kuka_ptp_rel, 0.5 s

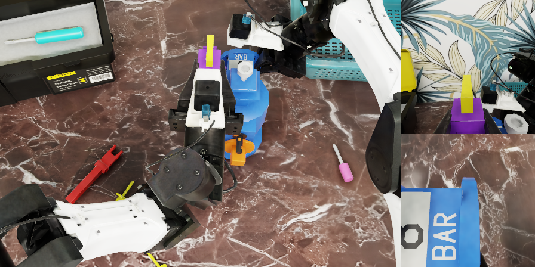R joints 13 140 130 -69 -32 -71, 479 -98 93, 2 55 -83, 100 -5 -1, 9. L joints -55 111 54 73 -49 15, 380 -7 249, 98 -7 16, -6 -100 -3, 32. Camera 7 -2 857, 41 1 -91, 0 -100 -1

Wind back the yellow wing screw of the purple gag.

R: PTP_REL {A1 0.01, A2 -0.73, A3 -1.20, A4 0.67, A5 0.20, A6 0.32}
R: GRIP(0.0)
L: PTP_REL {A1 -0.93, A2 1.48, A3 2.04, A4 -0.35, A5 -0.89, A6 0.41}
L: GRIP(0.0)
